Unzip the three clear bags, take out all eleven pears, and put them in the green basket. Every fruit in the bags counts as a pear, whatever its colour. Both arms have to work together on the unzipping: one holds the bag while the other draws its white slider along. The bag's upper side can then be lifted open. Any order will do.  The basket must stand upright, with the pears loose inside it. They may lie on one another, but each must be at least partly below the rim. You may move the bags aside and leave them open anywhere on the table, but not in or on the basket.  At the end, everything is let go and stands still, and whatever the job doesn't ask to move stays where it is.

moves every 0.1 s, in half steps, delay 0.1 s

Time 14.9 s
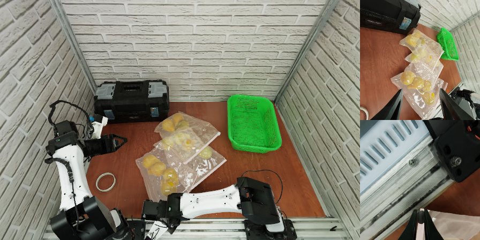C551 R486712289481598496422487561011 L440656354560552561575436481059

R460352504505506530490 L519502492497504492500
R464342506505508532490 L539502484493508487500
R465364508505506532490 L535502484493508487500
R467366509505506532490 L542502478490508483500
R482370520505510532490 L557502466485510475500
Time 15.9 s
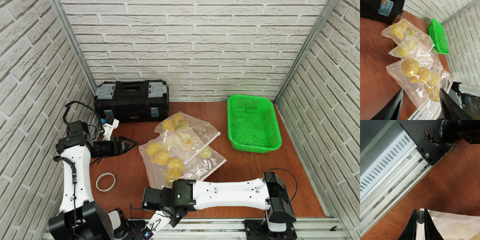C551 R490687292476597497428484568011 L454657349573549548564426478059

R515408569507528548490 L593504450474518461500
R509406569509528549490 L590504452474516462500
R505408570509526551490 L586504459476514464500
R503408570509526551490 L585502465481512468500
R505410572511526551490 L585504471481512468500
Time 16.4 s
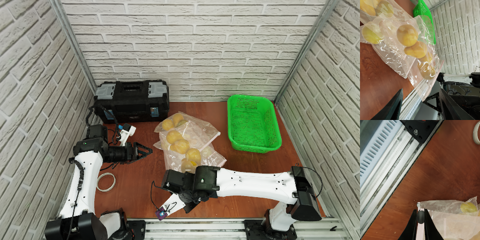C551 R502683303468595502442479579011 L472659341586540531547414481059

R487416554511518547490 L556500482485506475500
R485416550513516545490 L549498491488504477500
R483420548513514545490 L546498493488504479500
R489422547511514543490 L551504487488506479500
R482422540512512541490 L537500488490504483500
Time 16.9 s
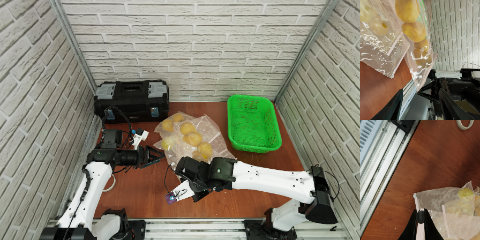C551 R509680311462592506453475585011 L483662338592533523536408485059

R471424529514508539490 L529498493492502485500
R462430520514504537490 L526496495495504486500
R461434516514502535490 L527500489495506486500
R461434516514502535490 L525502489495504488500
R464434518513502533490 L521504490495504488500
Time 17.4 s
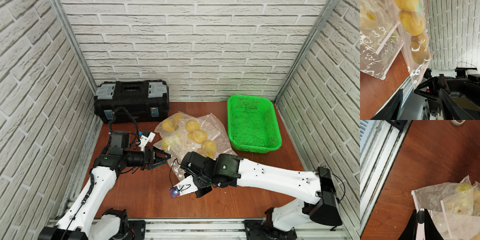C551 R509678313459591508457473586011 L489662337594528520531406488059

R465438516513502531490 L521502490495504490500
R469454515511502525490 L519502490495504490500
R473470513508502517490 L519502490497504492500
R479482508505500512490 L511502491497504494500
R486490505503500506490 L505502493
